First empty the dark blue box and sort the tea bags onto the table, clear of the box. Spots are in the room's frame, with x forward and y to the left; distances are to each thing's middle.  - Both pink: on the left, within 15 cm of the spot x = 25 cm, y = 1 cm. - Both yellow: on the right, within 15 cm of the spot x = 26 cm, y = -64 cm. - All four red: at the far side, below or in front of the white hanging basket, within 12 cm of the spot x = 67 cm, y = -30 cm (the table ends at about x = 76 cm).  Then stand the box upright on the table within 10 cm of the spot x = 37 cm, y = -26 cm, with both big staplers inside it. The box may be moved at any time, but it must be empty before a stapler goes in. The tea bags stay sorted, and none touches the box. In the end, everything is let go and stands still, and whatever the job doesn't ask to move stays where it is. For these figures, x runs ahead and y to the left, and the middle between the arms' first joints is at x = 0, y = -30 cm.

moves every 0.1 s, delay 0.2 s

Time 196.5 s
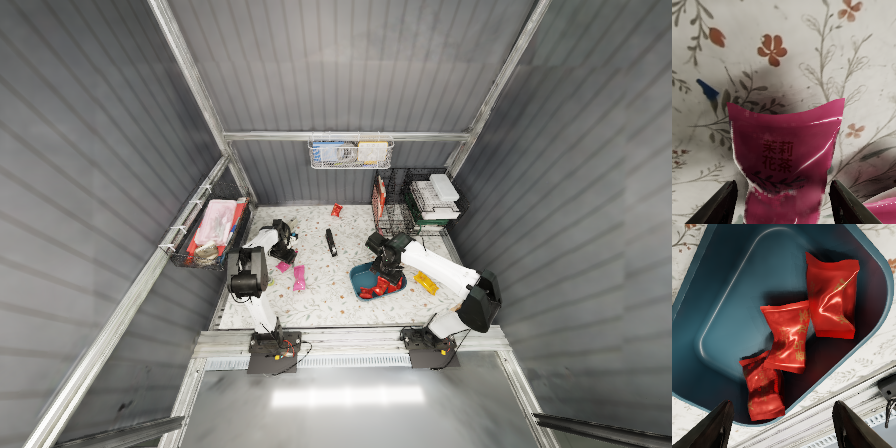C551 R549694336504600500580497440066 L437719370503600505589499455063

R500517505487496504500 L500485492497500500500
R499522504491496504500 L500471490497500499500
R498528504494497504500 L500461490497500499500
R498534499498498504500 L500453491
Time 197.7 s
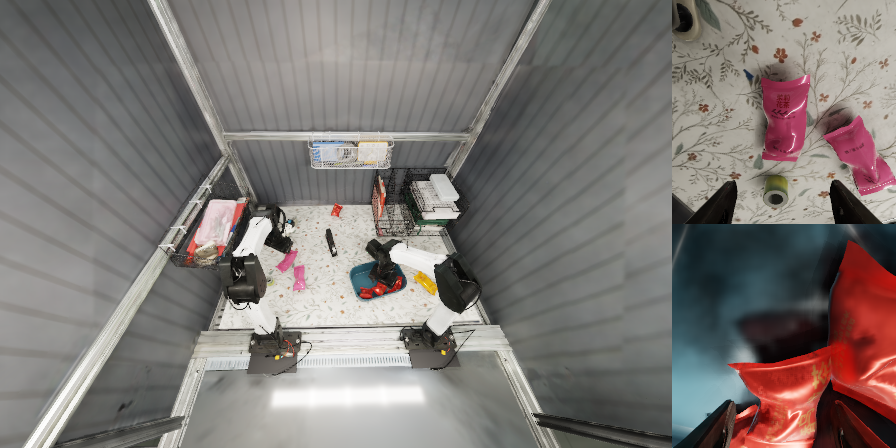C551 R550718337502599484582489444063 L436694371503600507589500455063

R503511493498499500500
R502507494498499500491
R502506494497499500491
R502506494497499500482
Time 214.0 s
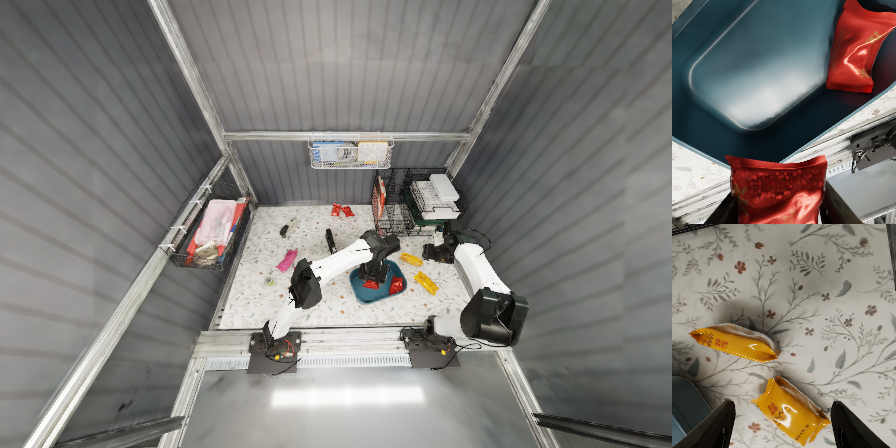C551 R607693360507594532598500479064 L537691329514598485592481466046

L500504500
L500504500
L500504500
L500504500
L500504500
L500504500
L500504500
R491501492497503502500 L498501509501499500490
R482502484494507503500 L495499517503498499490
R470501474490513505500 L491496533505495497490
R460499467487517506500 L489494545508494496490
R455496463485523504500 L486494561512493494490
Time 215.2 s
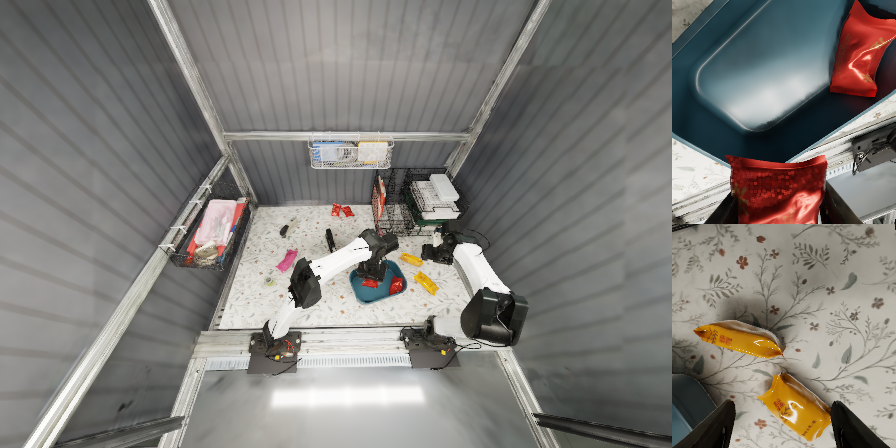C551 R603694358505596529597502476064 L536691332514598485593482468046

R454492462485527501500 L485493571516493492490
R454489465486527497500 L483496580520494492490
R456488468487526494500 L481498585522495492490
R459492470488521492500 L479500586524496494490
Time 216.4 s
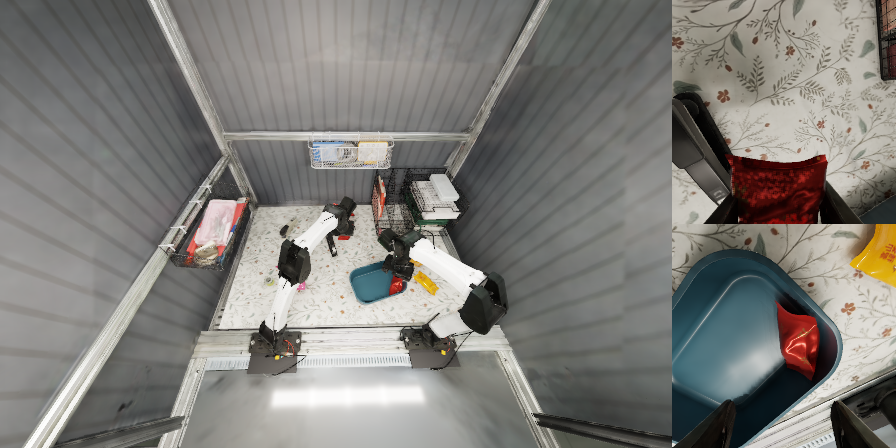C551 R562694338511599499586490450064 L509698403519591536598486484046

R507494500500500496500 L485499577525500504490
R505495500500500497500 L488510565521501504490
R504497499 L491517556519501504490
R503498499 L496523544515502504490
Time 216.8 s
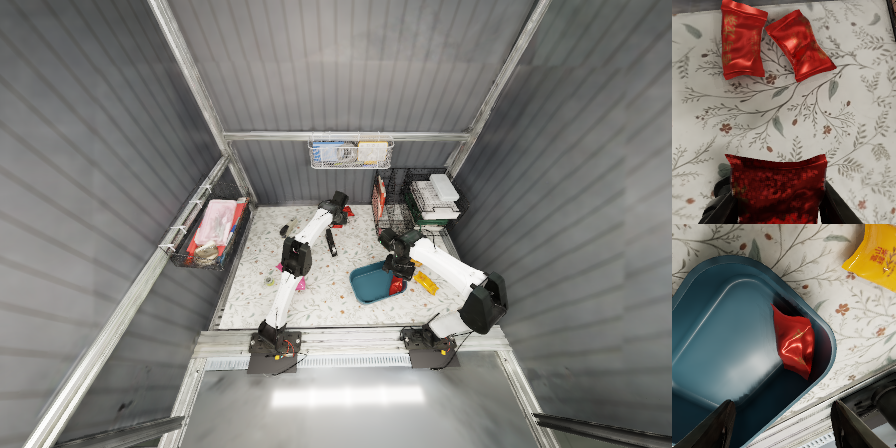C551 R563692338513599500586488450064 L503702424515584553598492484046

L500524536513502504490
L502522528510502503490
L503519523508502502490
L504514519507501501490
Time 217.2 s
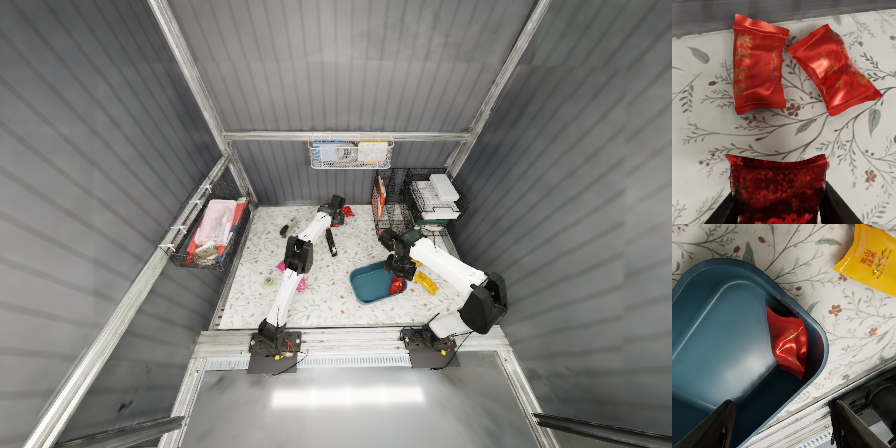C551 R564692338515599499585487450064 L501712432513581557598497483046

L503509517507501501490
L502501515507501500490
L502494514507501500490
L501492513507500500490
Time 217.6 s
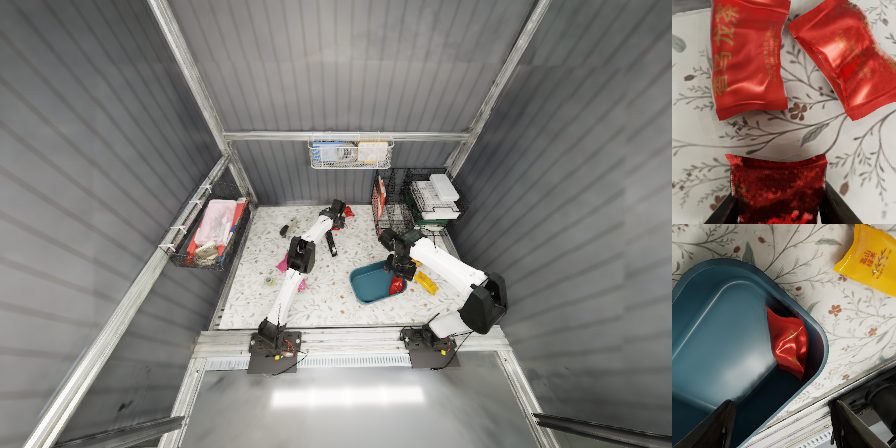C551 R564692338515599499585486450064 L501721434512582557598499482046

L501493511506500500490
L502493511506500500490
L502493511506500500490
L502494510505500500490
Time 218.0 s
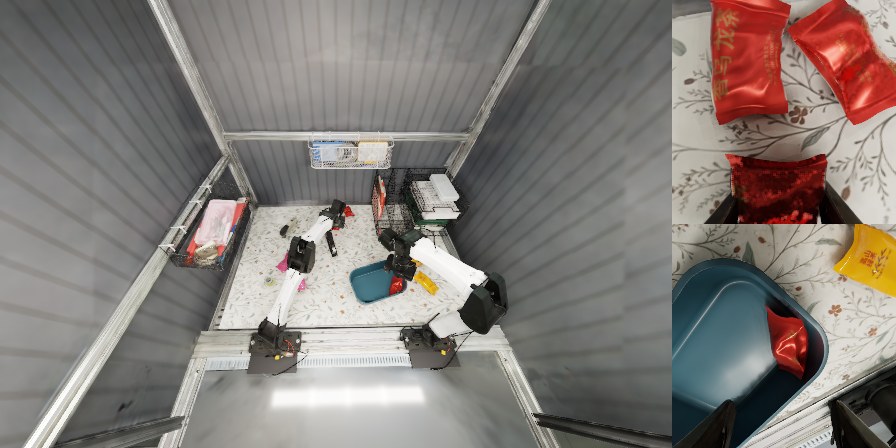C551 R564692338515599499585487450064 L501721435512581558598499481046

L501496507504501500490
L501497503
L500499501
L499501498
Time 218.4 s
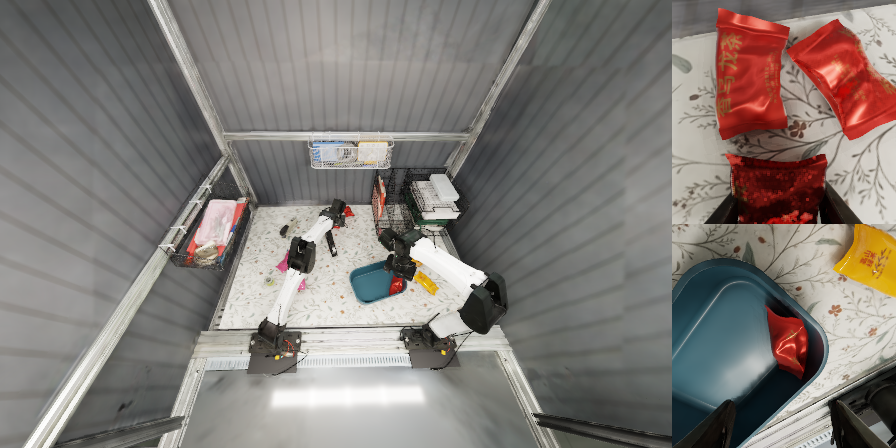C551 R564692338515599499585487450064 L502719438512578562598500481046

L499503497
L499502497
L499498499
L499497499
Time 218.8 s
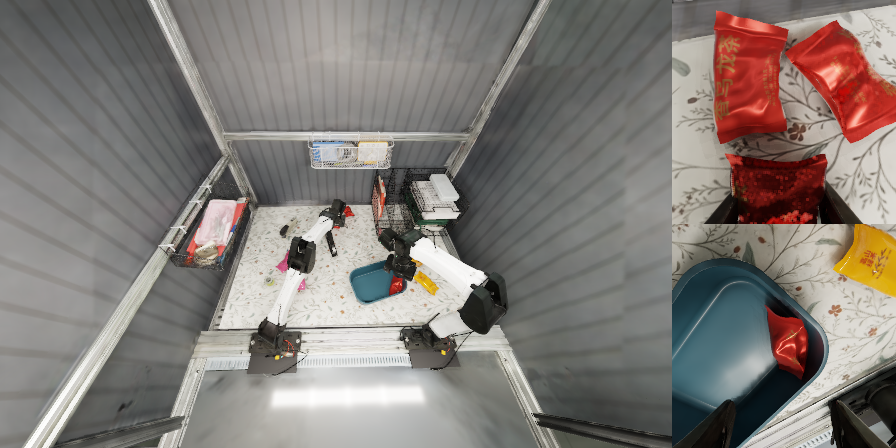C551 R564692338515599499585487450064 L502720437512578562598500481046

L500497499
L500497499
L500495500
L500495500
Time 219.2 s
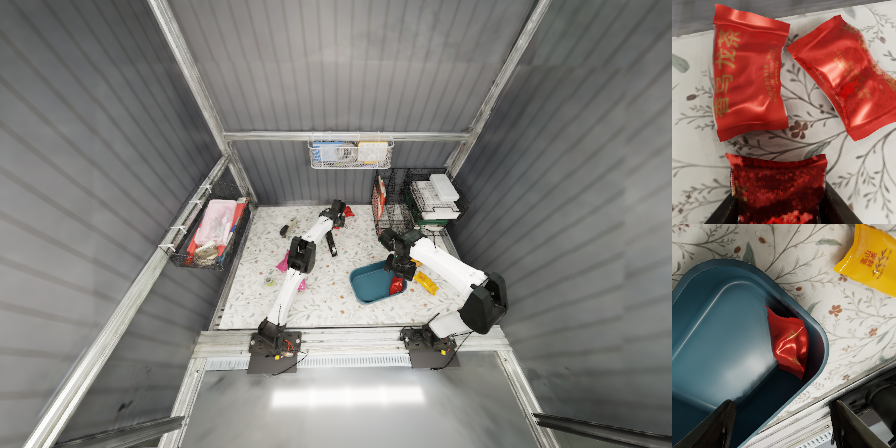C551 R564692338515599499585487450064 L501721437512578561598500481046

R497511503501498500506 L501496500500500500522
R495522506502496501506 L500497500500500500522
R497537505501496500500 L500497499500500500515
R501547501499496499500 L501497500
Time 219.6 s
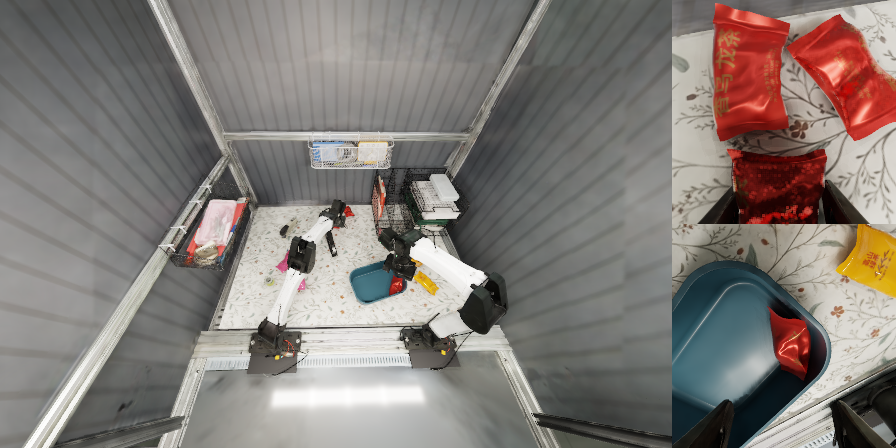C551 R563693339514599501586489450069 L501721437512579561598500481066

R503548500499498499500 L500489497
R505545502500500499500 L499481494
R505540502 L497470486498499500500
R506537502500501500500 L496457482497499500500
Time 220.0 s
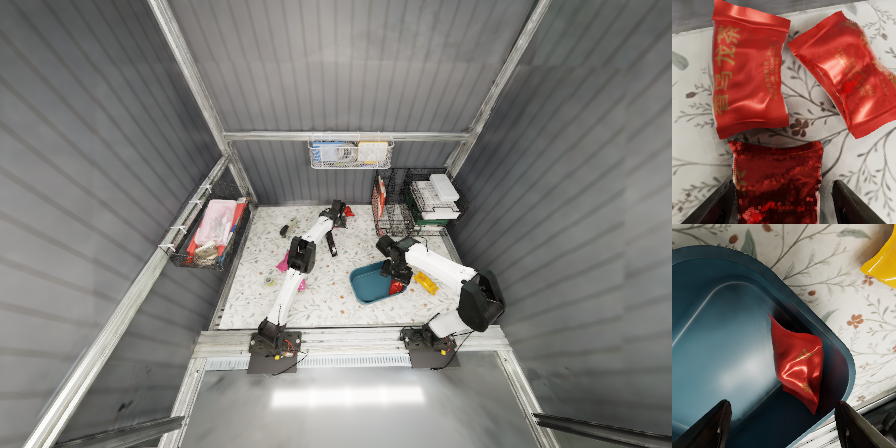C551 R564707338515599499587487452069 L501721436511579560598500481066

R505533501 L491449468491494498500
R504530501499501499500 L485449455485490496500
R502526499 L478456441478484495500
R502523498498499498500 L473464431473480494500
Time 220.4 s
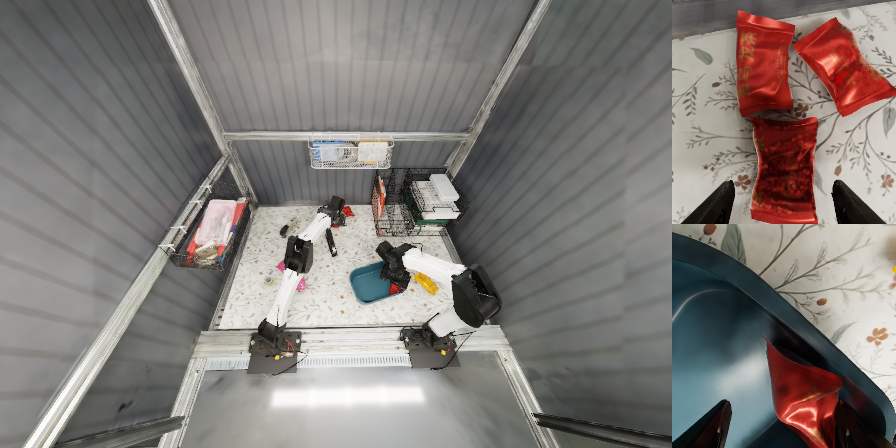C551 R565715338515599499586487451069 L498711431510582556598500483066

R503517496 L472477426471477494500
R504512494498499498500 L471487423470476494500
R505509493498500498491 L471496429474478496500
R506508493497500498491 L473500436477481497500
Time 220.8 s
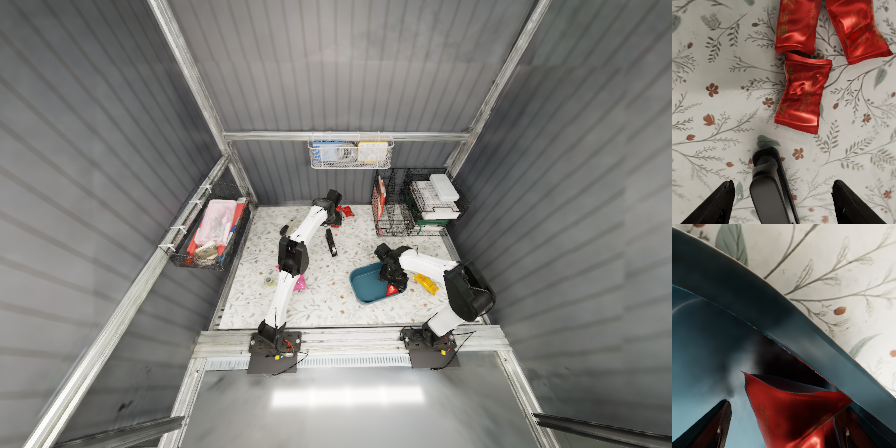C551 R564720339515599499586487451069 L491699414505592539600494500066

R506507493497500498482 L480501449483486498500
R506507492497499498482 L486499460488490499500
R506507492497499498482 L492499474492493499500
R506506492497499497482 L497498484495496499500
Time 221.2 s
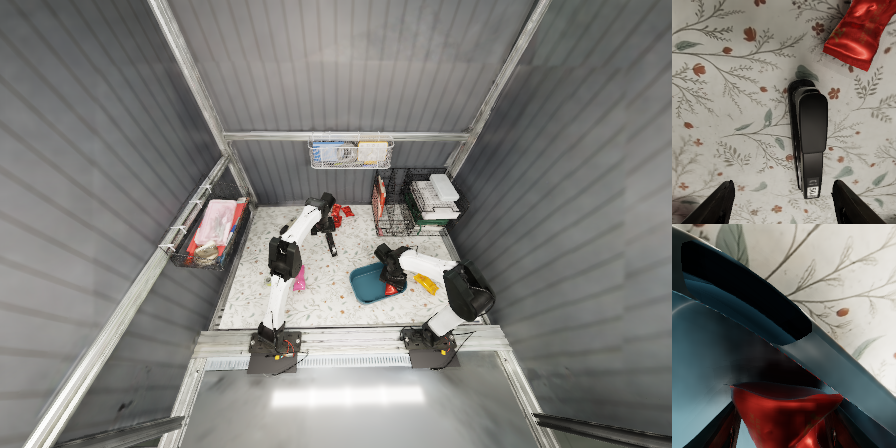C551 R564721340514599500586487451047 L482698396500598520598496519066

R506505491497500497482 L499498491497497498500
R507504491496500497482 L500499492497498498500
R507496489495500496491 L500499493497498499500
R507487487494499496491 L500498494498498499500
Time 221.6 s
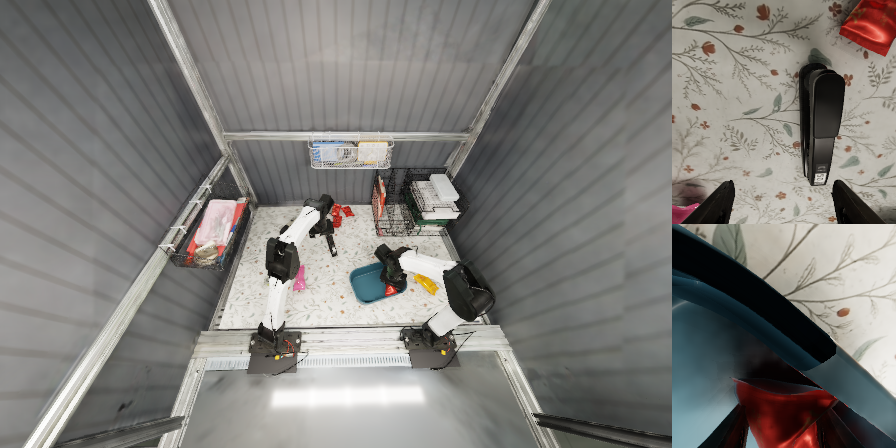C551 R564721339515599500586487451043 L481698393500598518598496521066

R506472486494499495491 L500498494
R503457489495500496490 L500497496
R497445496 L500498497
R494438499 L500500498
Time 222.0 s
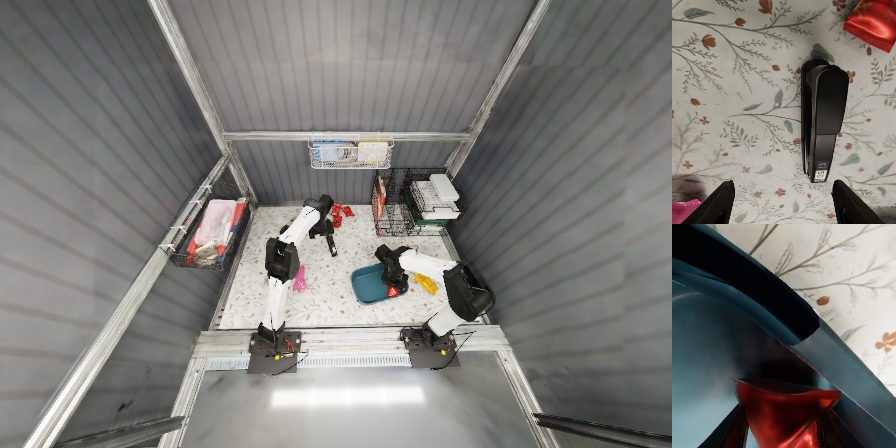C551 R566717336519598493586480452043 L481697392501599517597495523066

R494443499502501500490
R496449498
R496459498502502501490
R495465501503502502490
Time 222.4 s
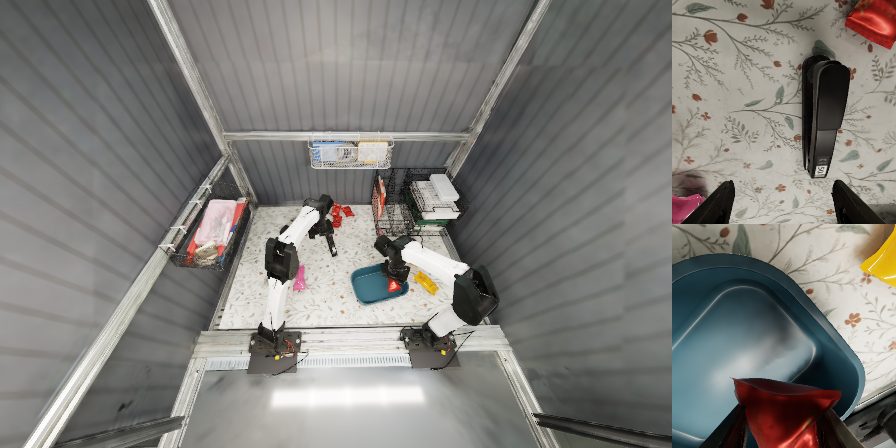C551 R563704338518598495586482453043 L481697392501599516597496523066

R496476500503502502490
R497482499503501502490
R498487498503501501490
R497488499503501502490
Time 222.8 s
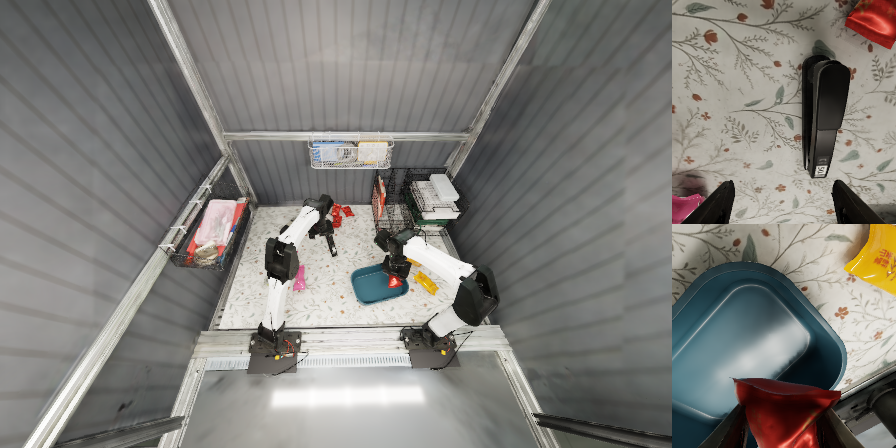C551 R563696338518598495586482452043 L481697392501599516597496523066

R497488501503501502490
R497488501504501502490
R497489502504501502490
R498492501503501502490
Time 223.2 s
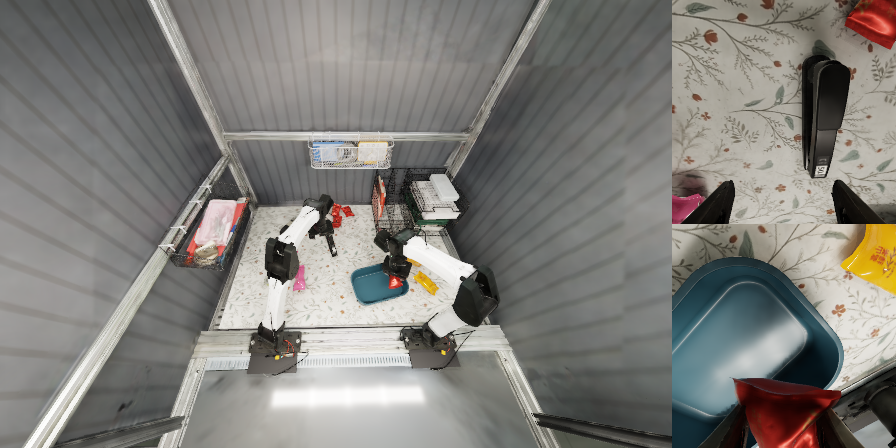C551 R563696338518598495586481452043 L481697392501599516597496523066

R499496501
hold
hold
hold
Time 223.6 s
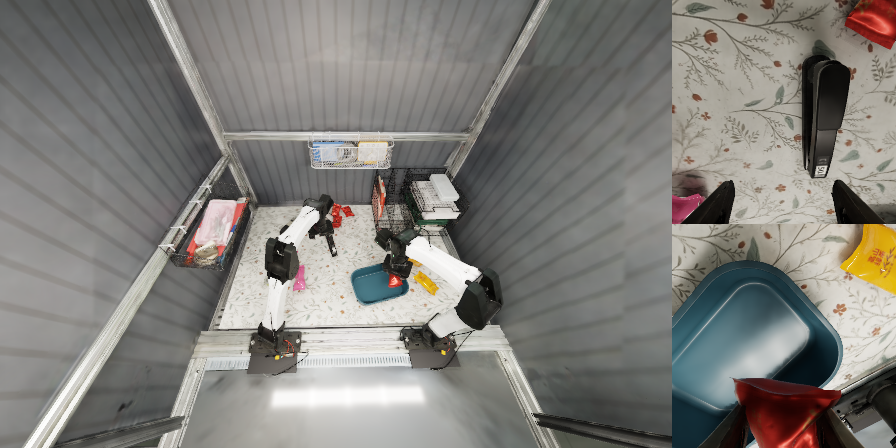C551 R562693338516599498586484451043 L481697392501599516597496523066

R496499509501498500490
R492496518501496501490
R485495533503493502490
R481498543504491502490
R475502557507486503490
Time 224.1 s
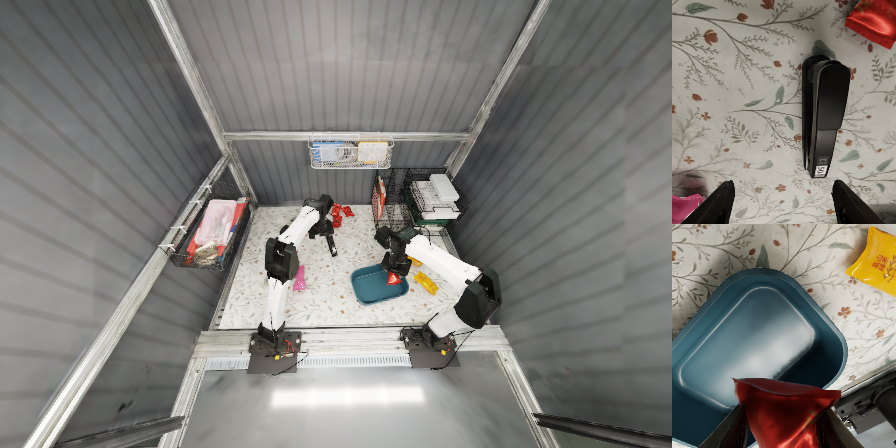C551 R559690343514599501587488452043 L481697392501599516597496523066

R471504569511484504490
R467507580515480505490
R464509586518478504490
R463510588520476503490
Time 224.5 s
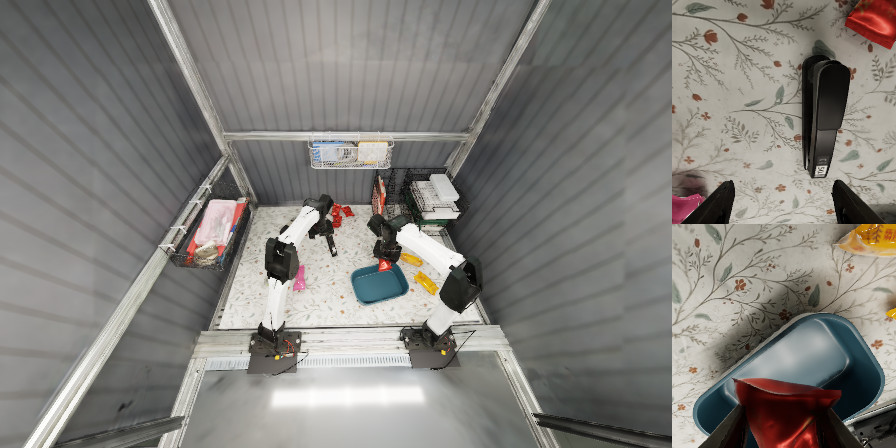C551 R551690358509599509592495461043 L481697392501599516597496523066

R462510590521475503490
R463509590522475501490
R464508591523475500490
R465509588523477499490
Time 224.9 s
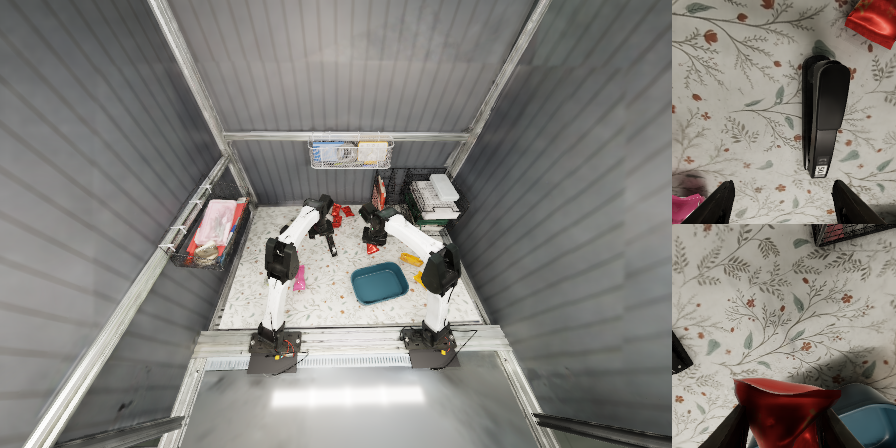C551 R538692385500596528599505484043 L481697392501599516597496523066

R466510585522478498490
R468510581522481498490
R469510578522483498490
R474515570520486498490
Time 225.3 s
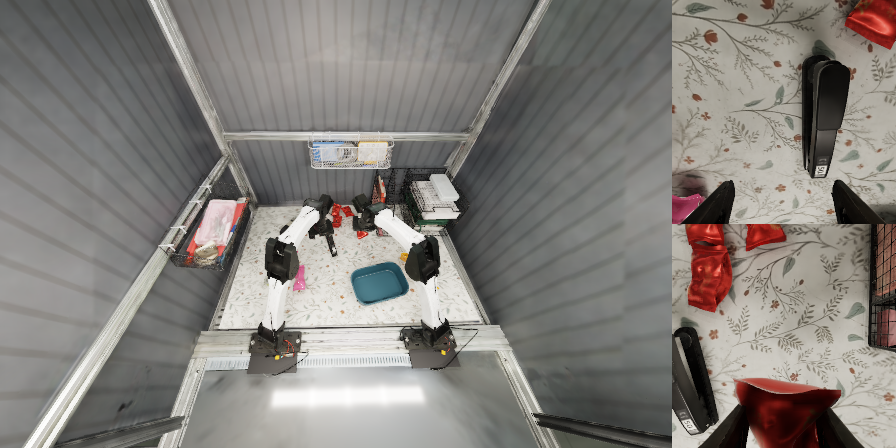C551 R528694406493590543600507503043 L481697392501599516597496523066

R477521564519488499490
R484530552516491498490
R488536543513493498490
R492536533509495498490
